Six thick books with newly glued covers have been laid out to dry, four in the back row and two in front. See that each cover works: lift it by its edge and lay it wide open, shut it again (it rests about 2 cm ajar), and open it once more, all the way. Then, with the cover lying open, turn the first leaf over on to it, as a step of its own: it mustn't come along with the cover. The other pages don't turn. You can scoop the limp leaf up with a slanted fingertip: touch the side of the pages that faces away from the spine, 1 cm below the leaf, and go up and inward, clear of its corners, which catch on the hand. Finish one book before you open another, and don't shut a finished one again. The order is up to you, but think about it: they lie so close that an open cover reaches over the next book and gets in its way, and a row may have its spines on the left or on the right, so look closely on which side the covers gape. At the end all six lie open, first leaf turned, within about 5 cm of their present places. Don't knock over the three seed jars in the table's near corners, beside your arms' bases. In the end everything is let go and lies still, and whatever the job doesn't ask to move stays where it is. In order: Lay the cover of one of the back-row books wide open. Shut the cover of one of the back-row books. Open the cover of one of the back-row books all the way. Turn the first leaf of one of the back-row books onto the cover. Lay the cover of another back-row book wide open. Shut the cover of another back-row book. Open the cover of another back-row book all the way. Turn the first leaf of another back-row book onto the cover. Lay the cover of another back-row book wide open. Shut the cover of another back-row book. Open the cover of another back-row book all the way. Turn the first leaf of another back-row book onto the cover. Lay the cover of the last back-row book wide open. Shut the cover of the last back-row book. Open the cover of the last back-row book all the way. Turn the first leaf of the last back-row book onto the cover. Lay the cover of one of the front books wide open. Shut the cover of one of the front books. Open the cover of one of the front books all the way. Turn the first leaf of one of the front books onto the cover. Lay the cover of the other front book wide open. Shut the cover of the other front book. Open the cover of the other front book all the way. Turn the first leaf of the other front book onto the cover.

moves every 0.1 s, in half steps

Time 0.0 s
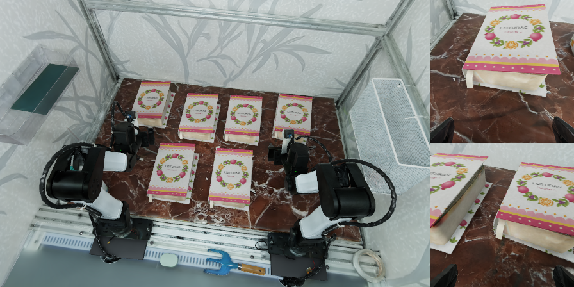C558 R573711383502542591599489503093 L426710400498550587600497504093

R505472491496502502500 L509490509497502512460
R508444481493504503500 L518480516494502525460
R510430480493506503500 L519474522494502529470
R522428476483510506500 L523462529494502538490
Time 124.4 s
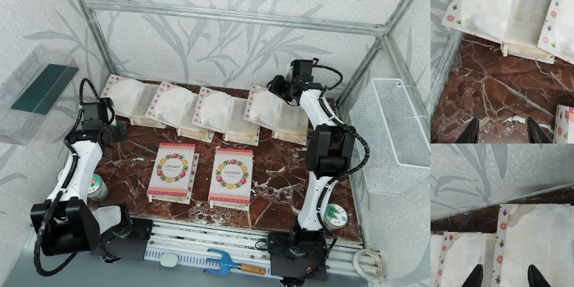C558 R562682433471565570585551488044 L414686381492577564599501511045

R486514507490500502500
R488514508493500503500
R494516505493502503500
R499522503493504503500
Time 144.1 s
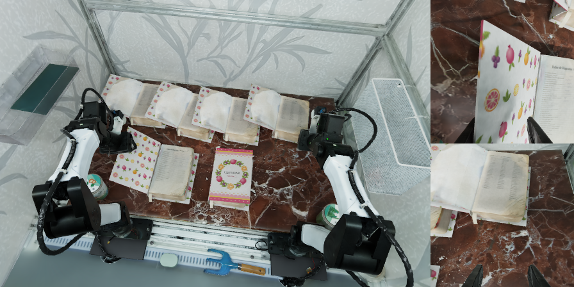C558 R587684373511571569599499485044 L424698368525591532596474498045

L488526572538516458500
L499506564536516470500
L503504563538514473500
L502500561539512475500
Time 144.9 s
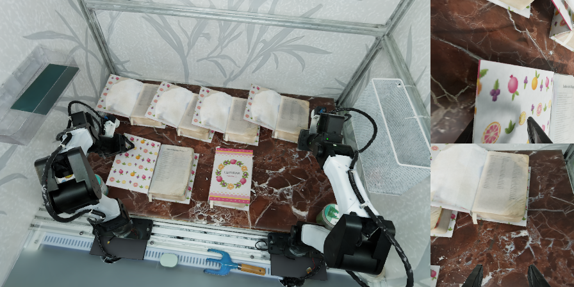C558 R587684373511571569599499485044 L419709375543582538589454498045

L503494545532508483500
L504494540531508485500
L505490539531508485500
L505490538531506485500
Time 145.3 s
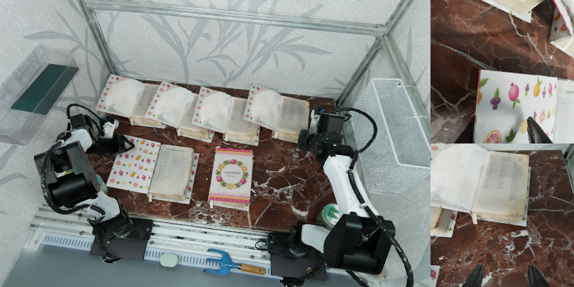C558 R587684373511571569599499485044 L419712377547578541586450498045

L503490539529506486500
L501490535528506489500
L502484532527506492500
L503482530526506494500
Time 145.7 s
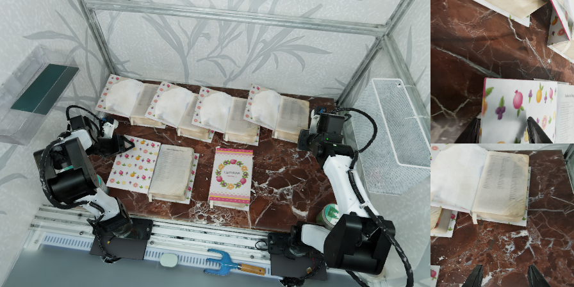C558 R587684373511571569599499485044 L418713379549576542584447497045

L504482527524506495500
L505482524524506495500
L505482524524506495500
L504482522522506496500
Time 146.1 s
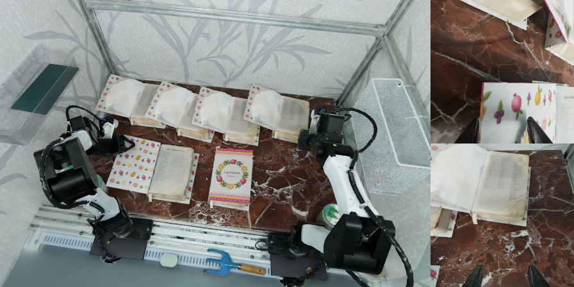C558 R587684373511571569599499485044 L419712380551574545584446495045

L500482520519506498500
L501486515513504498500
L500492509507502501500
L500496504
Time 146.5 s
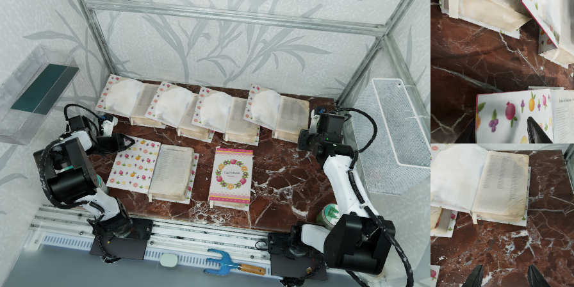C558 R587684373511571569599499485044 L419711382552570549583445489045

hold
hold
hold
L480480500496504511500
L459462502493506523500
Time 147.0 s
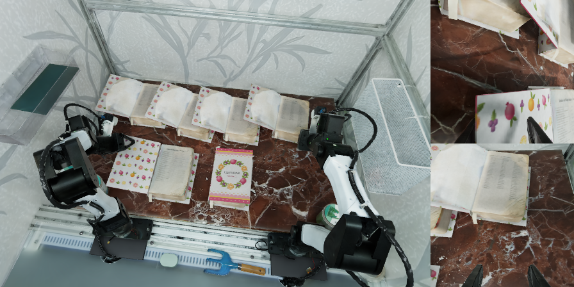C558 R587684373511571569599499485044 L418709382552571548584447488045

L458450513496502537500
L467454515496494548500
L487464506494490554500
L495458509497486555500
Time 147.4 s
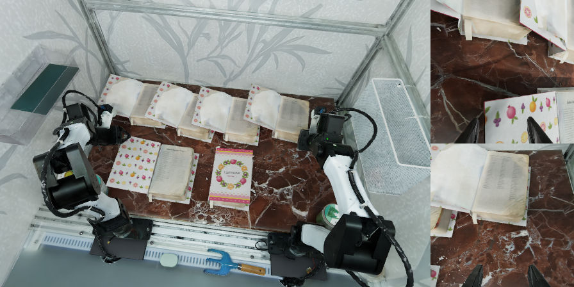C558 R587684373511571569599499485044 L416702385537579548593466486045

L491456513500480557500
L487458515501476559500
L495468509504476560500
L498474505507476561500
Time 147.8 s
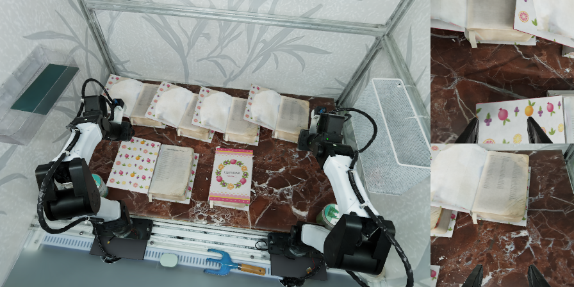C558 R587684373511571569599499485044 L420698386514586549599492487045

L509476496510476559500
L518482487512476558500
L525486477511476552500
L523484474512476545500
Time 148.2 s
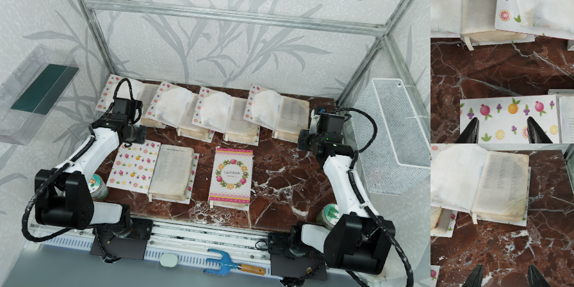C558 R587684373511571569599499485044 L430696384493585553597517486045

L521484470513478538500
L522484463513478532500
L525486459511482528500
L527486459511482524500
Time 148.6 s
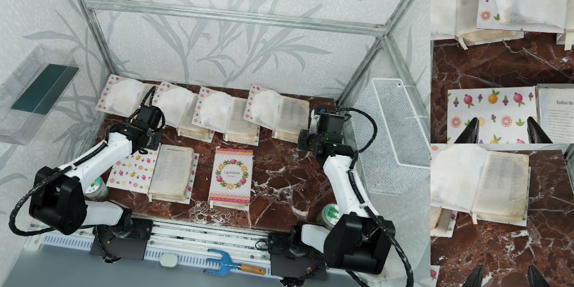C558 R587684373511571569599499485044 L440696378482581556594530486045

L526488457512484521500
L529488458511486519500
L530490460510486517500
L530492461510486517500
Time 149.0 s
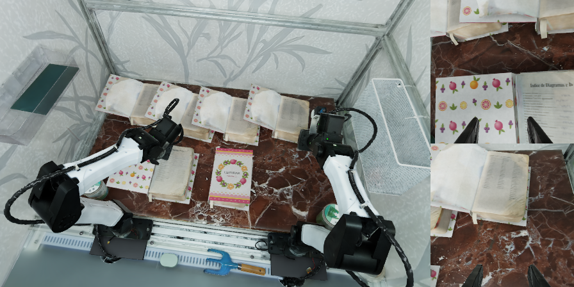C558 R587684373511571569599499485044 L449696370478579557592537484045

L534490464511488515500
L537486465512490512500
L537488467514490511500
L537490467514492511500
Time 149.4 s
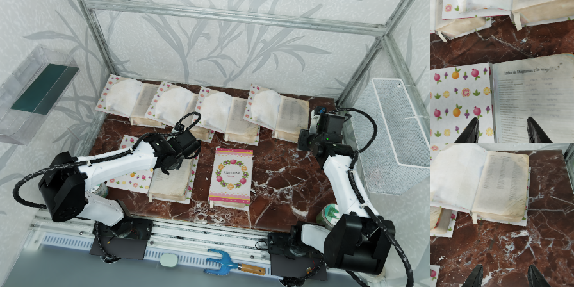C558 R587684373511571569599499485044 L460698363477578558590540481045

L540494468514492511500
L538494469514494511500
L541496470517494512500
L539498470517496512500
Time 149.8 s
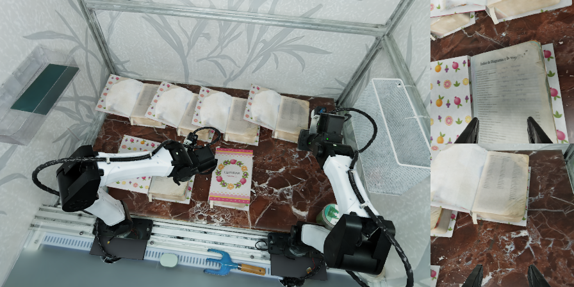C558 R587684373511571569599499485044 L469701356477577559588543479045

L539502470518496514500
L538504473516498515500
L537510476517498518500
L533512480518498520500
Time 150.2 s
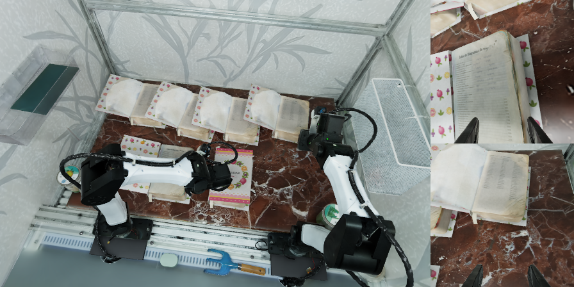C558 R587684373511571569599499485044 L479705349474576560585548477045

L517504490517498518500
L501508502518496514500
L487508510518496509500
L484512514518498509500
